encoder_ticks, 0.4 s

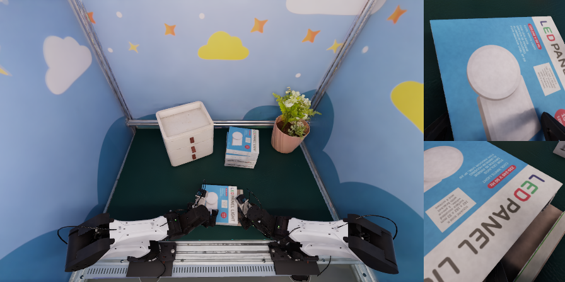R joints 64 63 12 10 19 15, 167 -81 51, 60 50 -63, 65 -76 0, 0. L joints -68 63 20 -3 -22 -44, 163 68 71, 59 -46 -66, -38 -88 28, 93. Camera -127 59 897, 65 -1 -76, 0 -100 1
2780,2763,2187,2157,2260,2222,0,1270,2766,2279,2019,1799,1547,93

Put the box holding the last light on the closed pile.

2660,2664,2278,2064,2103,2126,0,1328,2782,2415,1986,1885,1613,93
